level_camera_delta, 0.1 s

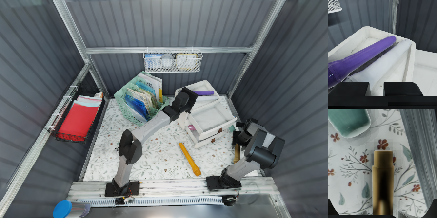R 502 876 329, 9 99 5, 94 -7 -33, 55. L 171 645 531, 65 34 67, 72 1 -70, 0. Camera 899, -1 79 62, 100 1 0

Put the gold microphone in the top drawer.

R500500500500500500458 L495529498494499505500
